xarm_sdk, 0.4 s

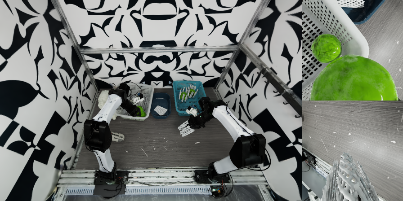R 246 -169 169, -9 57 -82, 12 -81 -58, 11. L 367 161 170, 9 -45 -89, -75 -62 24, 66. Camera -127 63 907, 63 0 -78, -1 -100 0
right.set_servo_cartesian([246.3, -168.5, 169.0, -144.8, 0.2, 8.3])
right.set_gripper_position(104)
left.set_servo_cartesian([366.6, 161.4, 170.3, 165.1, -23.1, -44.2])
left.set_gripper_position(615)

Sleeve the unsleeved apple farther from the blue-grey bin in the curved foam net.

right.set_gripper_position(111)
left.set_servo_cartesian([337.8, 104.6, 189.4, 165.1, -37.0, -49.3])
left.set_gripper_position(523)
